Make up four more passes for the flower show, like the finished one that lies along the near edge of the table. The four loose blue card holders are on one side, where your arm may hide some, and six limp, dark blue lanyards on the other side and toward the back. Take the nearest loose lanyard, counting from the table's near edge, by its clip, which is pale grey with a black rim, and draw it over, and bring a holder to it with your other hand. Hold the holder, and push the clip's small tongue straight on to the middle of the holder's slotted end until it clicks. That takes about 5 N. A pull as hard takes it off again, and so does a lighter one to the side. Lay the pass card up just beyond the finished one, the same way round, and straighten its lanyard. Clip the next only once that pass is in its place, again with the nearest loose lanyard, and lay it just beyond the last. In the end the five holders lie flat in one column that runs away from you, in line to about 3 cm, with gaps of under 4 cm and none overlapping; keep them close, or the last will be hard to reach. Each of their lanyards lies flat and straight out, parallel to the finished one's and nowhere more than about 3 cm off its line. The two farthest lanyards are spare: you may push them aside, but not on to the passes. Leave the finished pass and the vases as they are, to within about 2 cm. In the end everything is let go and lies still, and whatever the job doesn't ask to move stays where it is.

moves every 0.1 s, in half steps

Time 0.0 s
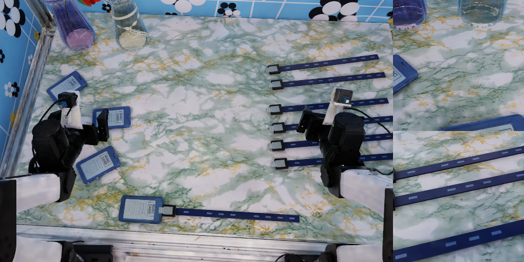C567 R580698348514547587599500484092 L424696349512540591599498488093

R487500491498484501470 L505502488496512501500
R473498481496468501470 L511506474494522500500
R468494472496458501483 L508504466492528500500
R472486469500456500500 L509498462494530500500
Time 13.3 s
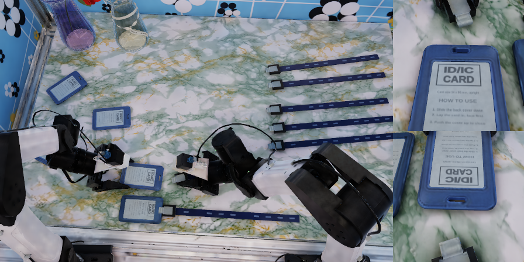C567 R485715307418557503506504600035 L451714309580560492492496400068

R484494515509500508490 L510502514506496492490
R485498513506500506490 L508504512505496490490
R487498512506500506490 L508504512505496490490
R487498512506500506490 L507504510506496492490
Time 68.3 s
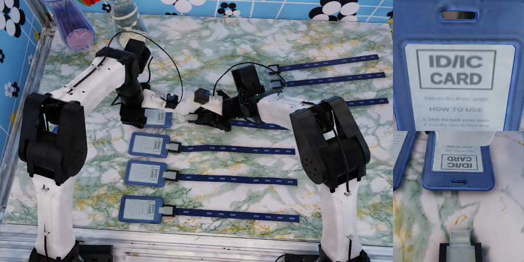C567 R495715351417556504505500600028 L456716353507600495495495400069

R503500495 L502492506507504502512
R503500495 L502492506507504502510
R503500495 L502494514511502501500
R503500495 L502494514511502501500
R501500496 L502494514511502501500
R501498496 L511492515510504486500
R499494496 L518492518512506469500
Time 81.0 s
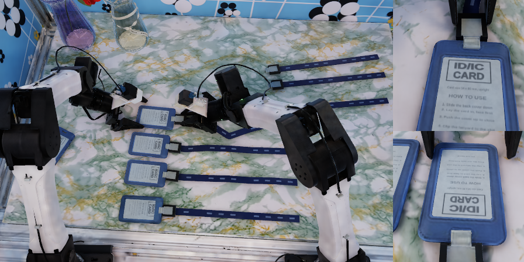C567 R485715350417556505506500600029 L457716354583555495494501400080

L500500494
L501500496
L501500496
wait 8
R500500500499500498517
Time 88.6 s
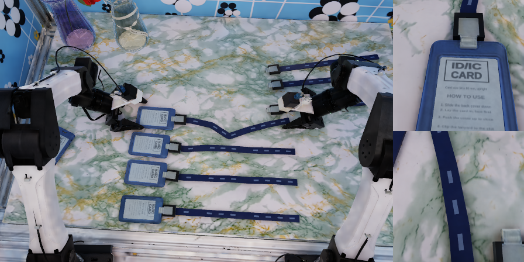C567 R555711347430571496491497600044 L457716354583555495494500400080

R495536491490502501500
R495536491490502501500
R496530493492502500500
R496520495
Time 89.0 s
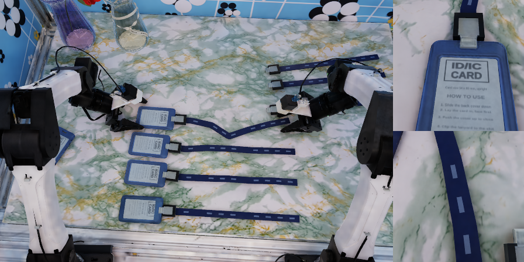C567 R555715346430571494491500600044 L457716354583555495494500400080

R498506501
hold
hold
hold
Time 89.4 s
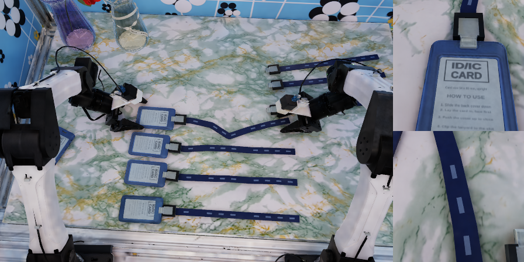C567 R555716346430571494492501600044 L457716354583555495494500400080

hold
hold
hold
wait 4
R500504500499500498462
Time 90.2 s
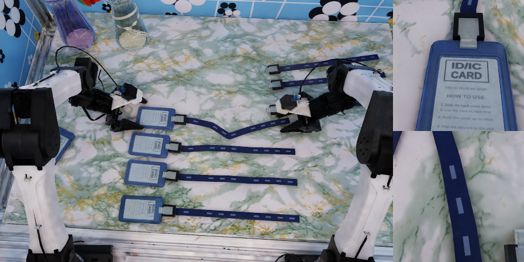C567 R554716347429571494492501600035 L457716354583555495494500400080

R502504499499500498462
R501502498499498498480
R504502499499498498489
R504502499499498498489
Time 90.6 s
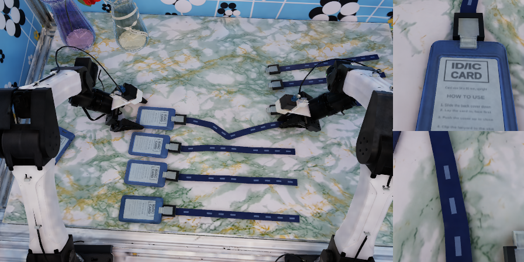C567 R554716347429571494492501600017 L457716354583555495494500400080

R504502499499498498489
R504502499
R504502499
R508484500499504498490
R515464500499510498490
R527464500499518498490
R537462499499526498490
R537462499502526499490
R533466505502522501490
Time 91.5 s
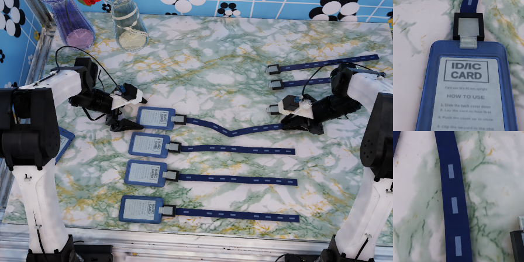C567 R557716345430572497499504600017 L457716354583555495494500400080

R521472508504514501490
R511478509507510502490
R511484509507508502490
R511486509507508502490
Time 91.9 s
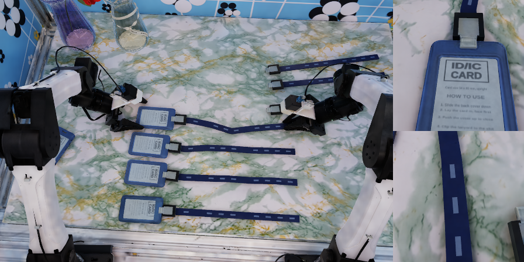C567 R558716345430571498501504600017 L457716354583555495494500400080

R511490509506508500490
R511496509506508500490
R511496509506506500490
R511496509506506498490
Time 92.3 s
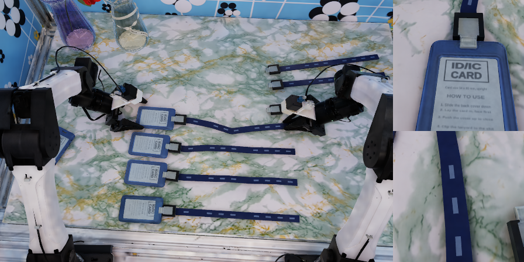C567 R558716345429571499502503600017 L457716354583555495494500400080

R511496507504506499490
R511496507504506499490
R511496507504506499490
R511496507504506499490
R511496507506504498490
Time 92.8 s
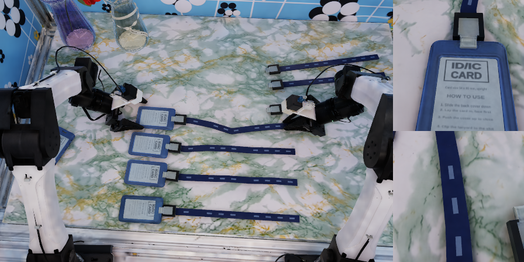C567 R558716345429570500503504600017 L457716354583555495494500400080

R511496507505504496490
R511496507505504496490
R511496507505502496490
R511496507503502497490
R511496507503502497490
R509496508505502496490
R511486507
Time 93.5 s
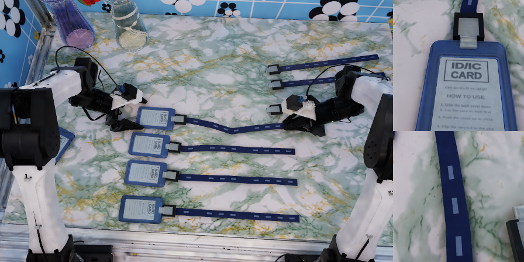C567 R558716345428570500504503600017 L457716354583555495494500400080

R515478508
R520474511
R522472512
R520472511
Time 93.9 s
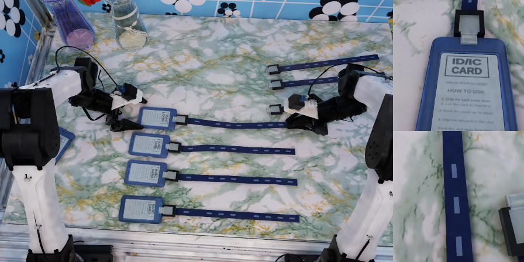C567 R561716346431572502505501600017 L457716354583555495494500400080

R510478505
R496482499500498506490
R491488499500498508490
R491494499500498508490
R491496499500498508490
R491496499500498508490
R491496499500498508490
R491496499500498508490
R491496499500498506490
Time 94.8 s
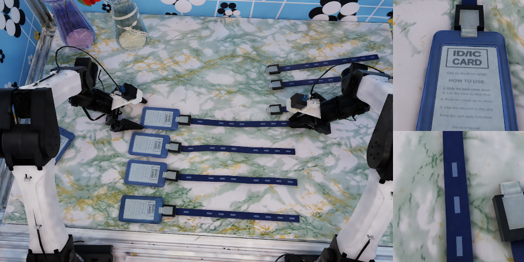C567 R562716347432573503505501600017 L457716354583555495494500400080

R491496499500498506490
R491496499498500507490
R493496498498500507490
R493496498498500507490
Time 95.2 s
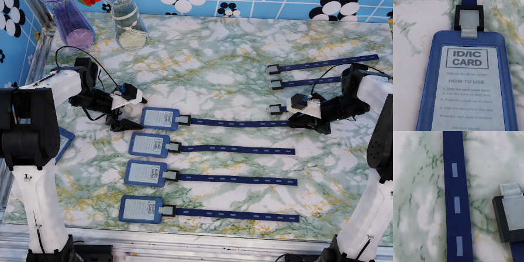C567 R562716347431572503505500600017 L457716354583555495494500400080

R493496498
R493496498
R495496497
R498496499
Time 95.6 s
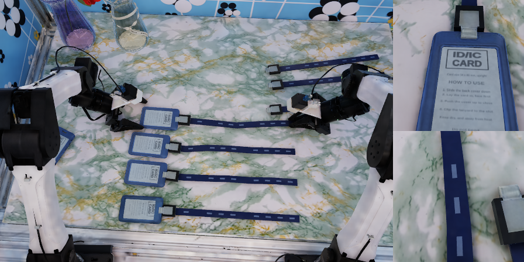C567 R562716347430571503505500600017 L457716354583555495494500400080

R499496498
R499496498
hold
hold
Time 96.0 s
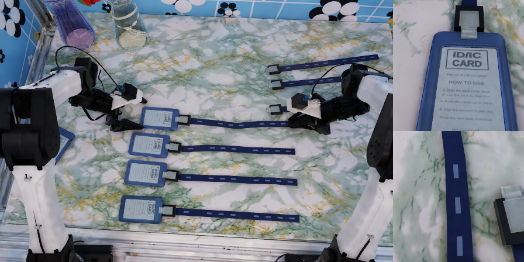C567 R562716347430571503505501600017 L457716354583555495494500400080

hold
hold
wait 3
R501498502502500499516
R501498502500500500516
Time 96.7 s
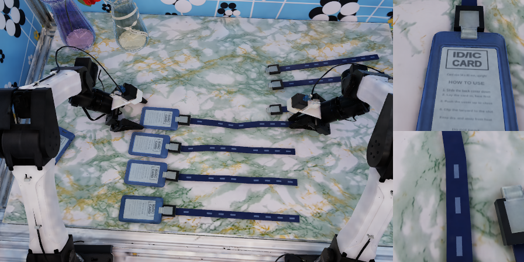C567 R562716347430571503505501600024 L457716354583555495494500400080

R501498502502500499513
hold
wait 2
R504482505506500500500 L498480507506500498500
R505464511512500498500 L495460512511498497500
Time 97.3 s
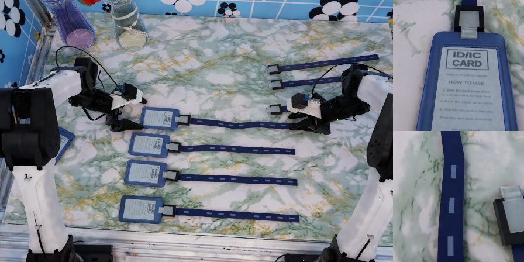C567 R562715347430571503505501600031 L457716354583555495494500400080

R512440513516500499500 L486434515517498495500
R518418518523498499500 L479410521522496491500
R537398512521500500500 L459386529528490489500
R553390503516500499500 L445374533534488488500
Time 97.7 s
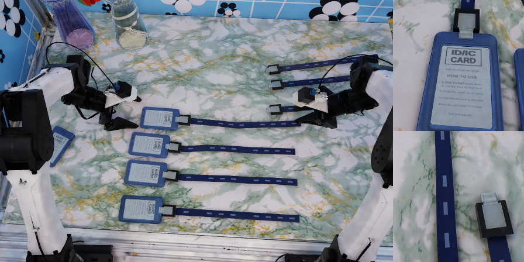C567 R565706349430571509505493600031 L453709353582557498497500400080

R537418497507500504500 L430384530530484489500
R511448495500498508500 L420402526526482490500
R488474495495496512500 L425430514520476498500
R483486499495496512500 L432448504519468507500
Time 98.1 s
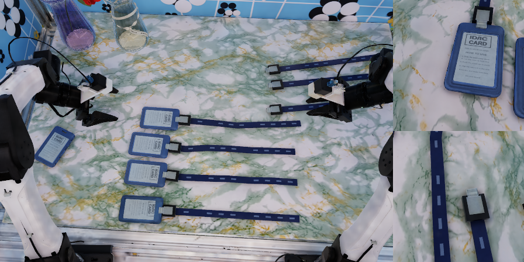C567 R569697350428569512507491599031 L439701353581558509509502400080

R483494505495496512500 L443456492516466512500
R481504506493496512500 L445454498519464513500
R481510506493496512500 L439454506519462515500
R481508506493496512500 L435460505517462514500
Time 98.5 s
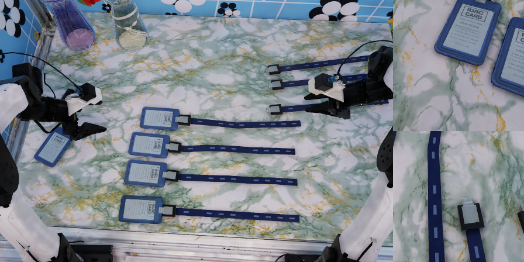C567 R568696352425565510507492599031 L431700345572567520527500404080

R481506508493498512500 L434462503515462514500
R482504510494498514500 L435462501515462514500
R480506508494498514500 L435464499513462515500
R480508508494498514500 L435462499513462515500
